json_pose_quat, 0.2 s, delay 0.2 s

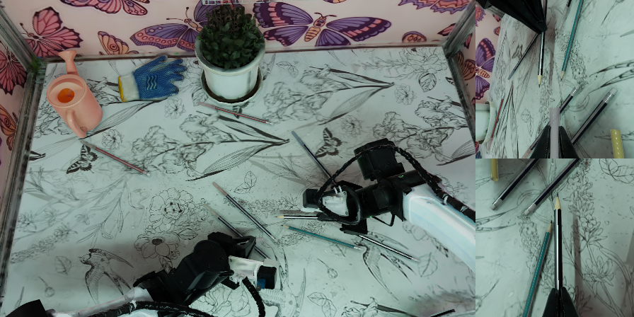R 261 -146 58, 5 55 -84, 100 -8 0, 6. L 210 14 70, 53 -66 -53, -72 -1 -70, 8. Camera 21 38 893, 42 -1 -91, -5 -100 -1
{"right": {"position": [0.261, -0.146, 0.058], "rotation": [0.194, -0.704, -0.649, -0.212], "gripper": 0.006}, "left": {"position": [0.210, 0.014, 0.070], "rotation": [0.017, -0.521, 0.703, -0.484], "gripper": 0.008}}

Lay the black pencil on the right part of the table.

{"right": {"position": [0.236, -0.138, 0.071], "rotation": [0.218, -0.657, -0.690, -0.212], "gripper": 0.000}, "left": {"rotation": [0.016, -0.520, 0.703, -0.484], "gripper": 0.000}}
